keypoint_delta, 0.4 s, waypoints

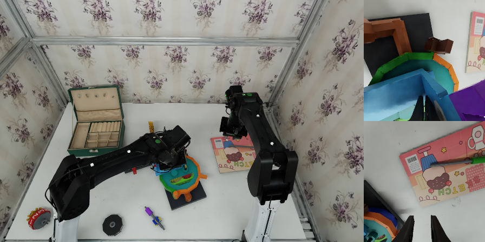R 209 702 516, 3 99 16, 97 1 -24, 22. L -5 758 424, 26 91 30, 94 -32 13, 1. Camera 867, 1 76 65, 100 -2 0

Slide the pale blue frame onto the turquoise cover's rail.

R500500500496500501504500499 L513490505510494503502498502
